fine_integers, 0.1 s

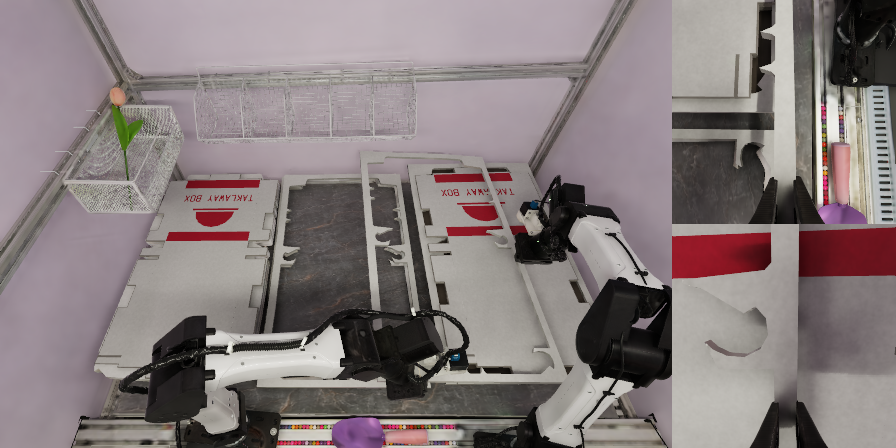R 410 -347 112, 26 11 -96, 10 -99 -8, 13. L 100 -78 139, 6 -52 -85, -100 -10 -1, 12. Camera -93 46 876, 60 8 -79, 9 -100 -3
41010,-34667,11193,-30159,-1334,-4032,1251,10028,-7849,13857,20123,-18256,5810,1237

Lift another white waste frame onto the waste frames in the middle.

40704,-30481,12457,-30455,-1178,-4650,0,10299,-3435,12855,20375,-18970,5588,0
